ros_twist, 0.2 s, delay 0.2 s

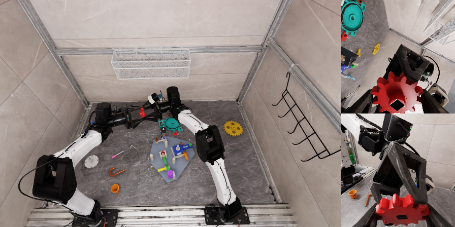R 430 89 256, -31 95 -2, 95 31 7, 65. L 424 101 258, 46 -86 -21, 46 3 89, 65. Camera -104 -50 896, 64 0 -77, -2 -100 -1

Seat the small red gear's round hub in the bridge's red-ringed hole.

right_twist: {linear: {x: 0.005, y: 0.000, z: -0.004}, angular: {x: 0.00, y: 0.00, z: 0.00}}
right_gripper: {position: 0.055}
left_twist: {linear: {x: 0.002, y: 0.001, z: 0.000}, angular: {x: 0.00, y: 0.02, z: 0.01}}
left_gripper: {position: 0.086}
